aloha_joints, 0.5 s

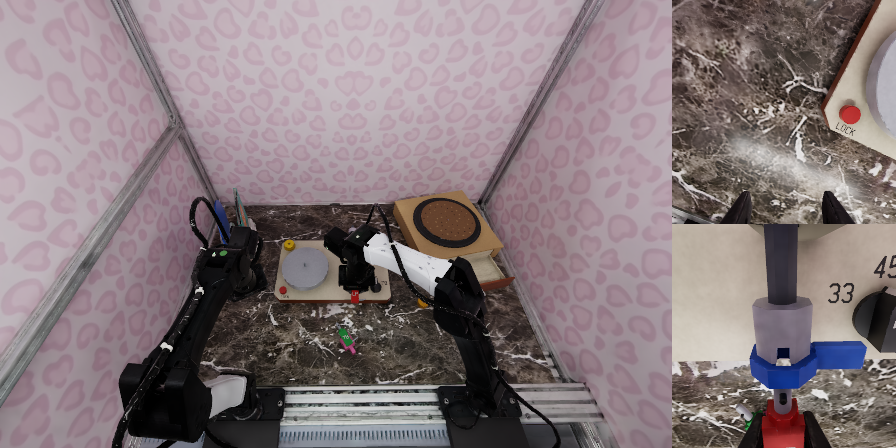R joints 47 124 110 -76 0 49, 283 8 105, -2 1 -100, -3 -100 -1, 22. L joints -5 72 64 -67 -8 -29, 254 304 175, 25 11 -96, 42 -91 1, 42. Camera -115 61 888, 65 0 -76, -1 -100 -1
[-0.092, 1.257, 1.118, -1.173, -0.145, -0.503, 0.45, 0.828, 2.167, 1.919, -1.328, -0.007, 0.858, 0.23]

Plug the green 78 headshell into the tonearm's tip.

[-0.092, 1.257, 1.118, -1.173, -0.145, -0.503, 0.46, 0.856, 2.130, 1.891, -1.344, 0.000, 0.891, 0.20]
